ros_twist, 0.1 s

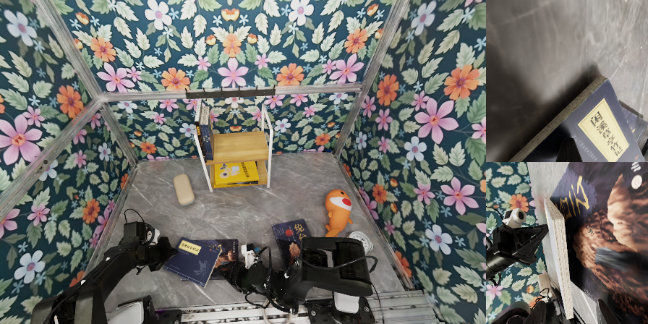R 129 69 48, 39 85 -37, -15 -33 -93, 40. L 215 257 29, 35 -46 -82, 46 -67 58, 0. Camera -99 0 821, 70 -3 -71, -6 -100 -2

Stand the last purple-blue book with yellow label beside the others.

right_twist: {linear: {x: 0.000, y: 0.000, z: 0.000}, angular: {x: 0.00, y: 0.00, z: 0.00}}
right_gripper: {position: 0.041}
left_twist: {linear: {x: 0.000, y: 0.000, z: 0.000}, angular: {x: 0.00, y: 0.00, z: 0.00}}
left_gripper: {position: 0.000}
